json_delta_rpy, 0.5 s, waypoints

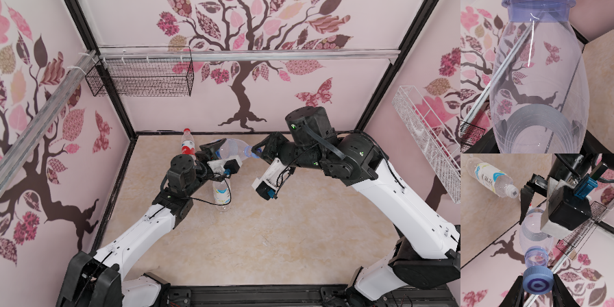R 273 -4 402, 57 58 -59, 4 69 72, 30. L 352 83 317, 75 -66 -2, -40 -42 -82, 67. Camera -137 74 874, 65 0 -76, -1 -100 -1

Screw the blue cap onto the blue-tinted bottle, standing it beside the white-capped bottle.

{"right": {"position": {"x": 14.5, "y": 13.0, "z": -16.9}, "rotation": {"roll": -0.5, "pitch": 0.5, "yaw": 0.0}, "grip": 0.27}, "left": {"grip": 0.28}}
